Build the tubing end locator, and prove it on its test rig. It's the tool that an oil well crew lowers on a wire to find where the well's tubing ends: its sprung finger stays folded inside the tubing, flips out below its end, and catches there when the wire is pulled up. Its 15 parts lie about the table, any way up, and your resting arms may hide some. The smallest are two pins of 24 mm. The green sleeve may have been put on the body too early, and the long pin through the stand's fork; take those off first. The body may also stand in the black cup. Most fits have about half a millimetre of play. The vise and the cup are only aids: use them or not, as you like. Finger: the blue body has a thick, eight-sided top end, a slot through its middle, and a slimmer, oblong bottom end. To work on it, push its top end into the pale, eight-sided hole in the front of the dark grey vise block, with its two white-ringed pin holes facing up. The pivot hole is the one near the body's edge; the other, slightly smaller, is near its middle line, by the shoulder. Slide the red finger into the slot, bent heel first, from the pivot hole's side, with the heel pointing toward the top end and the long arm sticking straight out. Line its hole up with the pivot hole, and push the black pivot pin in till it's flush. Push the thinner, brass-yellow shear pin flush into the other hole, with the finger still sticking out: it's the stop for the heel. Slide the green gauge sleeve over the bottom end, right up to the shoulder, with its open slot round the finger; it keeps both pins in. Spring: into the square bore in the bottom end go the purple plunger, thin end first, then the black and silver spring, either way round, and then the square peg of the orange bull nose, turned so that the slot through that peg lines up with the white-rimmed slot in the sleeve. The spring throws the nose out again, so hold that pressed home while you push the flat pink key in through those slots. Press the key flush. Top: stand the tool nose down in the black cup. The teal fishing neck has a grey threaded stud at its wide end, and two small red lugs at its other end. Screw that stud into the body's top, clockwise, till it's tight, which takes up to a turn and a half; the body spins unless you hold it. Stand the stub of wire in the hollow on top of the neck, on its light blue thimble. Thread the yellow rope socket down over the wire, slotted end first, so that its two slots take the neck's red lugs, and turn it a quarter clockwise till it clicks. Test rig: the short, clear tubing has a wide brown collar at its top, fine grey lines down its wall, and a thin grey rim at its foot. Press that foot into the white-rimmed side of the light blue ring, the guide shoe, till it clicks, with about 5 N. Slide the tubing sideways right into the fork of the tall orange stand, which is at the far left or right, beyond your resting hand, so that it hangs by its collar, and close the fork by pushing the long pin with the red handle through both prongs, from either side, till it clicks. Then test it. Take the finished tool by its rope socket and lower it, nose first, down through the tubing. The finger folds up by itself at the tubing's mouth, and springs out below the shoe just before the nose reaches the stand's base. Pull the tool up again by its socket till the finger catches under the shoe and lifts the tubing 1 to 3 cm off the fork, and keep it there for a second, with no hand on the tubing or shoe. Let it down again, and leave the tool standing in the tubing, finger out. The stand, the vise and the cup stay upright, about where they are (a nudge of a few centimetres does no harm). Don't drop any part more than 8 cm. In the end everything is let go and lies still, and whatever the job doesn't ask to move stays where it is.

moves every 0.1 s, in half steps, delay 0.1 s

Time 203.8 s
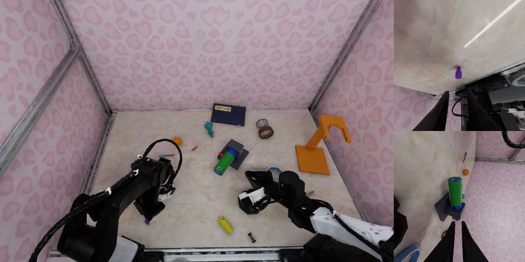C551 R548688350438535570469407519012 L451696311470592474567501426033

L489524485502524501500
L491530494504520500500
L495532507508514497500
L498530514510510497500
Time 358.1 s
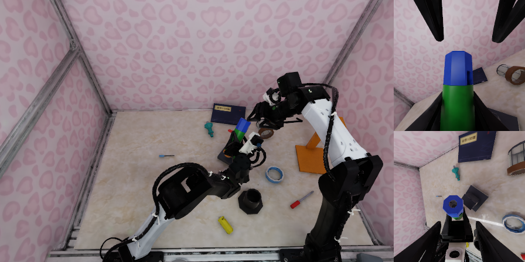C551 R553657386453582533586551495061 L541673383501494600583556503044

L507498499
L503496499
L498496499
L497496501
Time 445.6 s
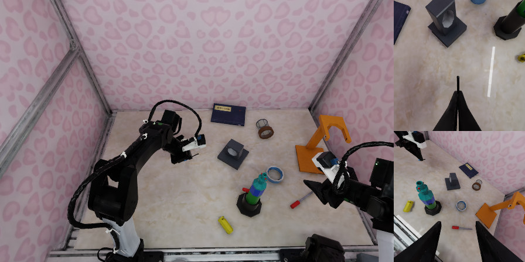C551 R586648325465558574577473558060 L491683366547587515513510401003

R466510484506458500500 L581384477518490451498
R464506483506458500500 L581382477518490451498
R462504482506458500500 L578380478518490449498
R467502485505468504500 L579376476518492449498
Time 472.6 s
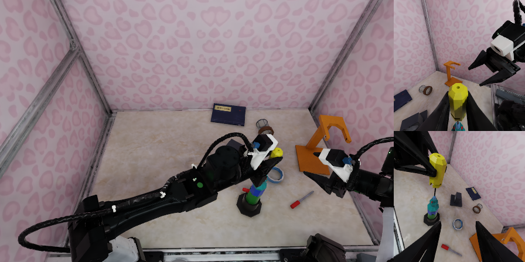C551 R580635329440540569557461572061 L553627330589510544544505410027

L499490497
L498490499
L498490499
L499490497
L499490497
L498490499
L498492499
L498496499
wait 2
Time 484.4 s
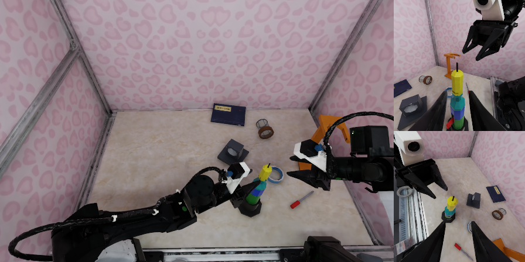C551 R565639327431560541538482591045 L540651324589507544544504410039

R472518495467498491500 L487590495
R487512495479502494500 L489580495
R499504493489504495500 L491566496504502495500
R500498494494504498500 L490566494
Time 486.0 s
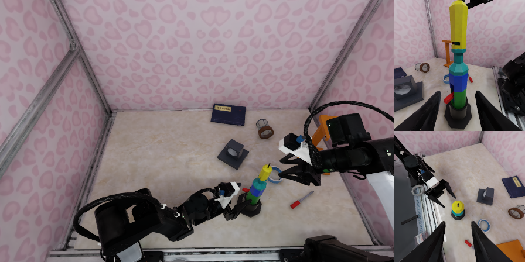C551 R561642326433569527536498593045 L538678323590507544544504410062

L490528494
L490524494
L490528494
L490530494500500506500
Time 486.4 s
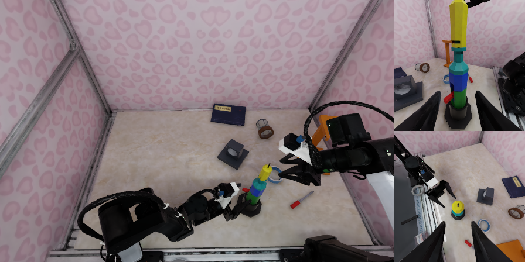C551 R561642326433569527536498593045 L538678323590506544544504410062

L493526495
L497514497
hold
hold
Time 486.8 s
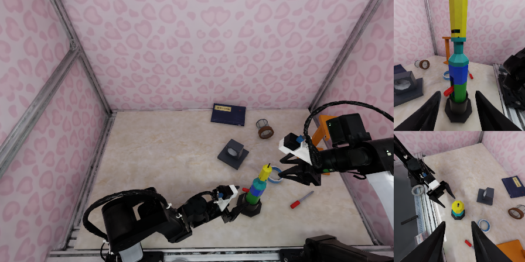C551 R561642326433569527536498593045 L537681322590509544544504410062

hold
hold
hold
R483516504502498501500 L515504506
R468530509 L530506512
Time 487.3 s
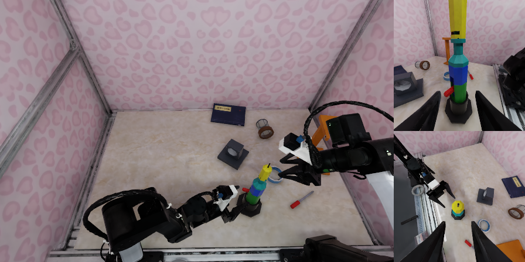C551 R561642326433569527536498593045 L537681322590508544544505410062

R459544516 L540502518
R462544524 L545488523
R476526527506508502500 L533484515
R483518526507508503500 L531490515
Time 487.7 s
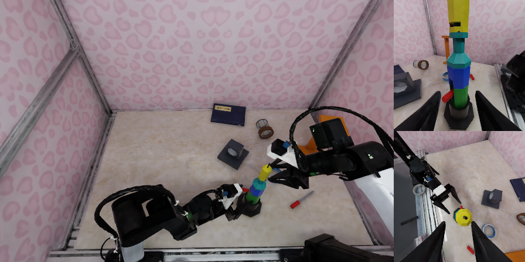C551 R554649326433570523532500595045 L541683325590508544544505410062

R484514524507508503500 L533496515
R489512517506506502500 L537498515
R495506513506504502500 L535498514
R499502513506504502500 L530500512
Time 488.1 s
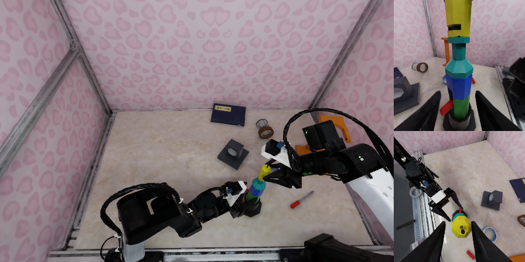C551 R552651328433570525533499594045 L545682327590507544544505410062

R501504509 L522500509
R501504507 L523500507
R502506505 L523500507
R502502505 L527500509
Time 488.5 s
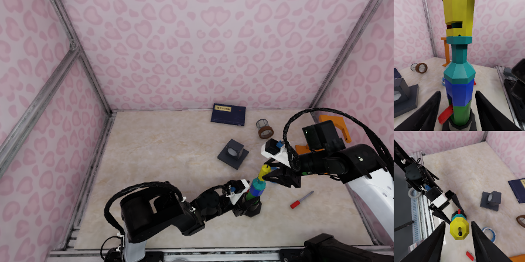C551 R552651329432569525534498594045 L547682328590507544544505410062

R502500505 L527500509
R501498503 L521500506
L516500504
L512500503
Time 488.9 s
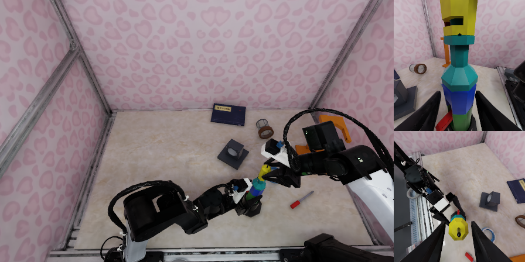C551 R551651329432568527534497594045 L549682329590507544543505410062

L512498503
L512498503
L512498503
L510498502
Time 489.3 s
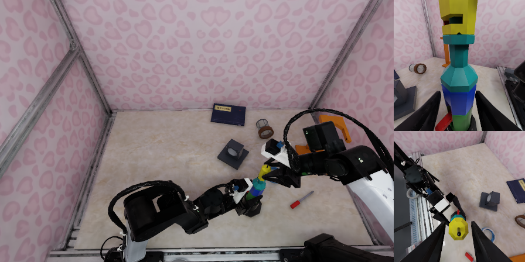C551 R552651329432568527535497594045 L550682329590508544543505410062

L506502502
hold
hold
hold
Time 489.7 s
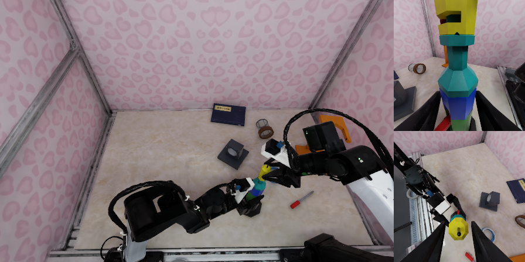C551 R552651329432568527535497594045 L551682329589509544544505410062

hold
hold
R500502500500500500460 L500498500501498498460
R500502500500500500460 L500498500501498498460
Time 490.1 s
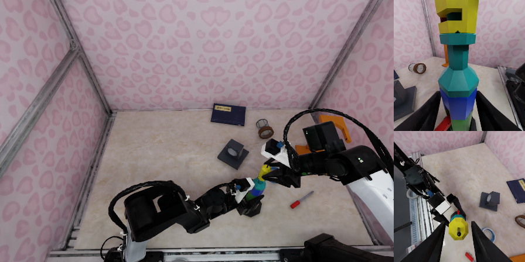C551 R552651329432568527535497594036 L551682329589509544544505410053

R500500500500500500475 L499496502501498498460
R500500500500500500475 L499498502501500498460
R499500502500500500475 L499496502501500498460
hold
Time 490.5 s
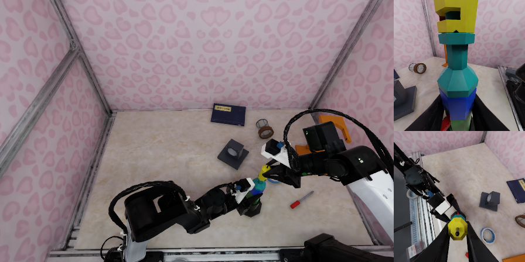C551 R552651329432568527535497594026 L551682329589509544544505410044

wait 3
R499500502500516500490 L499498502500496500490
R499500502500530500490 L500500500500490500490
R501500503500544500490 L499500502499486502490
R502500505498550499490 L499502502499482502490
R501500507497554501490 L497502503497480501490
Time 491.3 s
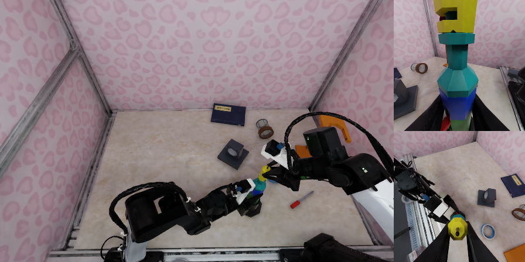C551 R552651329437568537547496588026 L551682328588509547547506412044

R500500511497556503490 L496502505496480500490
R501500513498556504490 L498502506496478500490
R503500514498558506490 L498502506496478500490
R503500514498560506490 L498502506496478500490
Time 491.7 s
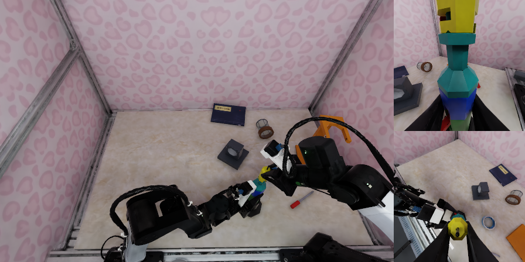C551 R552651328447569549564495577026 L551682328584509554553507416044

R506500513498560506490 L500502506497480501490
R506502513498560506490 L500502506497482501490
R506502513498560506490 L500502506497482501490
R506500511498560504490 L500502506497480501490
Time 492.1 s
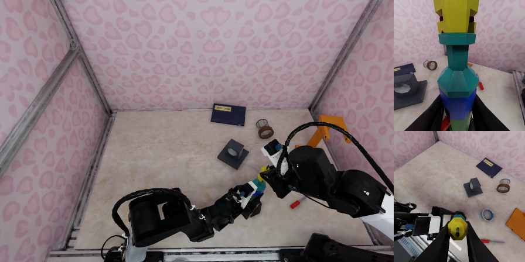C551 R551651329462568563583496555026 L551682328578508562562506422044

R510498508498560504490 L500502504497480501490
R510498508498562504490 L500502504497480501490
R512498507498562504490 L500502504497482501490
R513498505498560504490 L503502503497482501490
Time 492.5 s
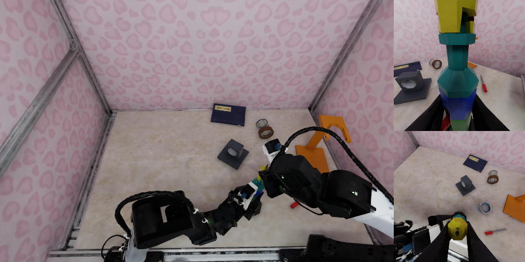C551 R551651330479568570595496531026 L551682328571508570569505428044

R512498503498560504490 L503502503498482504490
R512500503500560504490 L501502503498482504490
R510502502501560503490 L501502503498484504490
R509502499501542503490 L499502502498488504490
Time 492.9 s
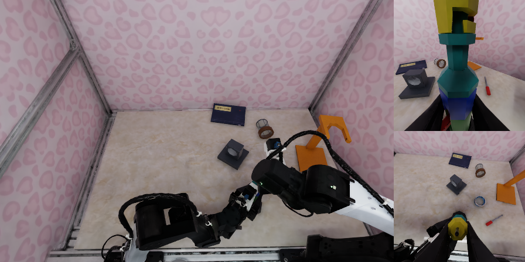C551 R552651331500569572600496504026 L551682328565508576575504435044

R509502499501528503490 L500502500498492504490
R509502499500520506490 L500502500498494504490
R506502500500516506490 L499502502498492504490
R506502502500516506490 L499502502498492504490
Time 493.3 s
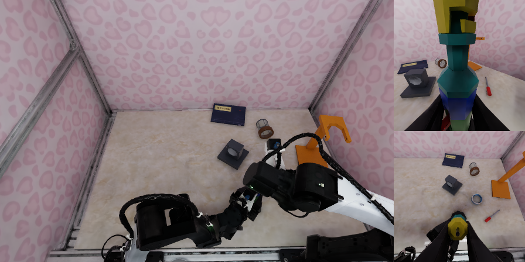C551 R552651330507569572600494496026 L551682328564508576576505435044

R506502502500516506490 L499502502498494504490
R504502502500514506490
R502502501501512507490 L497502503
R502502501501510507490 L497502503
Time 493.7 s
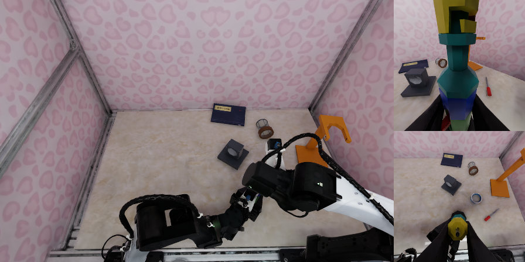C551 R553651330508569572600494494027 L552682328563509577577505436044

R499502502501508507490 L497502503
R498502504500506504490 L496502505
R498502504500504504490 L496502505
R497502503 L494502504
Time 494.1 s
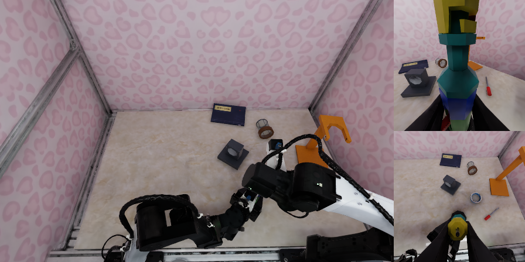C551 R553651330509569572600495492027 L552682327563509577577505436044

R497502503500504504518 L494502504499496502523
R497502503500502504518 L494502504499496502523
R497502503501500503516 L494502504499496502520
R499496497500488494500 L498508499
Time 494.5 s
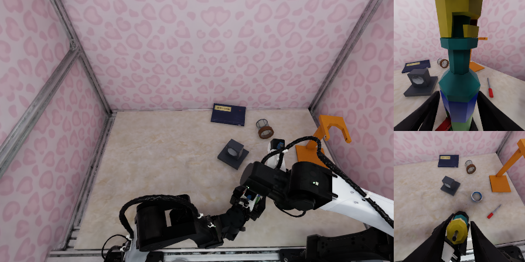C551 R552652331511569571599501484043 L551682328560509579579505439065

R502494496500486489500 L500508496
R504494495500486489500 L502506494499506502500
R505494498500486489500 L502504494500506500500
R505494498500486489500 L500504494
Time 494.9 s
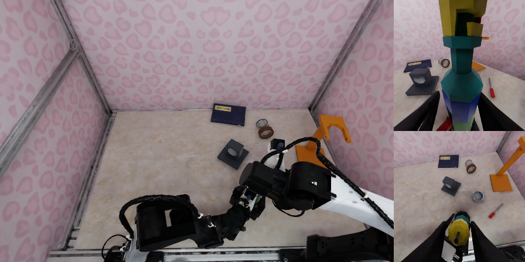C551 R552652331510569572599502484043 L551682328560509580580506440066

R503496497500488489500 L500504496
R501500498499492491500 L497504497
R500502500499496493500
hold
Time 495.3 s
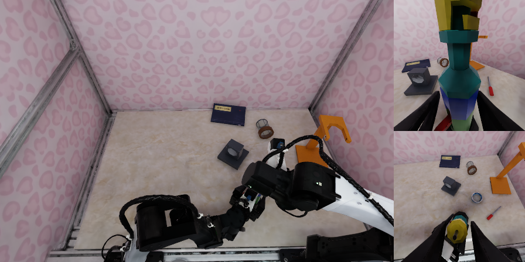C551 R553651331509569572599499488043 L551683328561510578578506438066

L499496502
L499496502
hold
hold
